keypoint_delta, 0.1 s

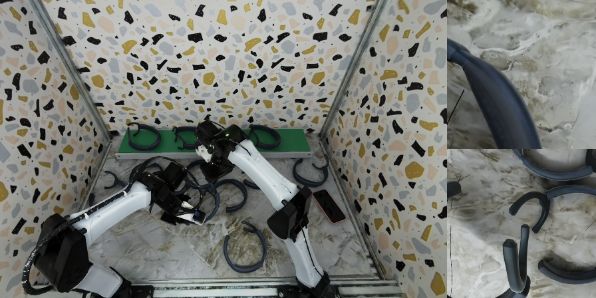R -34 653 466, -19 97 17, 79 5 62, 40. L -126 759 360, 39 92 -3, -41 14 -90, 20. Camera 876, 0 74 68, 100 0 0

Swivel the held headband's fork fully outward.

R495507502505502504497500500 L501499499508497519492503483
